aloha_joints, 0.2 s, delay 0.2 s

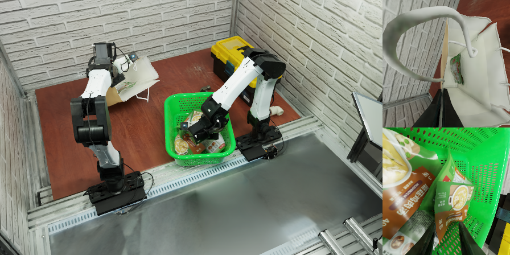R joints 95 89 46 -59 41 29, 95 -104 73, 65 -11 -75, 69 -31 65, 39. L joints -18 71 62 -25 2 60, 366 177 257, 77 -28 -58, -64 -31 -70, 2. Camera -738 326 1025, 64 -28 -71, -40 -92 0
[-0.317, 1.247, 1.081, -0.442, 0.029, 1.053, 0.02, 1.652, 1.556, 0.801, -1.038, 0.712, 0.511, 0.44]

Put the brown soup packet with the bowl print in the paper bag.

[-0.317, 1.247, 1.081, -0.442, 0.029, 1.053, 0.00, 1.651, 1.561, 0.805, -1.060, 0.726, 0.521, 0.45]
